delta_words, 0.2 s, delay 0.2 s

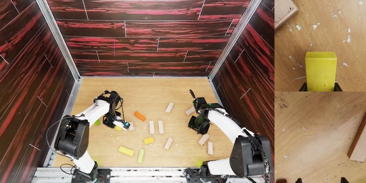R 344 798 335, 0 100 -1, 82 -1 -57, 44. L -140 814 378, 7 100 -3, -45 0 -89, 29. Camera 881, 0 78 62, 100 0 0

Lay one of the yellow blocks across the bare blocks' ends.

R right 43 up 4 near 16 cw 8 close 1 L tipaway 0 close 11
